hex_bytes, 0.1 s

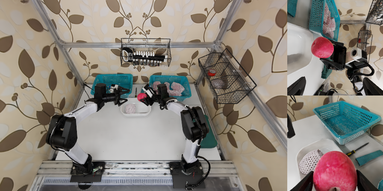R -3 730 573, -78 44 44, 51 6 86, 69. L -120 662 535, 89 28 36, 26 -96 10, 94. Camera 890, 0 78 63, 100 1 0

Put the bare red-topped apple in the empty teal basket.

7E580A8017FE7F280C57C800800800800800800000
